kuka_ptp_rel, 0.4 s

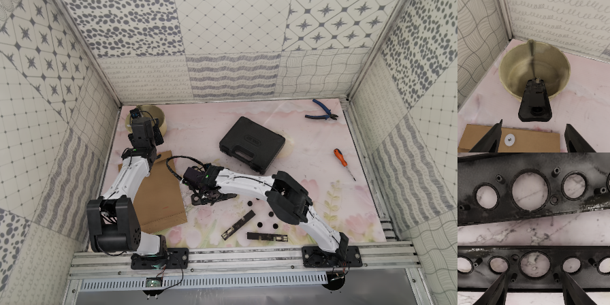R joints 66 133 109 -58 10 53, 224 116 20, 19 3 -98, 20 -98 1, 55. L joints 2 83 56 -8 -17 -10, 423 372 182, 76 32 -56, 38 -93 -1, 64. Camera -139 38 977, 51 2 -86, -1 -100 -2

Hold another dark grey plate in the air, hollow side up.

R: PTP_REL {A1 -0.09, A2 -0.13, A3 -0.50, A4 0.43, A5 -0.33, A6 -0.08}
R: GRIP(45.7)
L: PTP_REL {A1 0.00, A2 0.00, A3 0.00, A4 0.00, A5 0.05, A6 0.00}
L: GRIP(64.1)
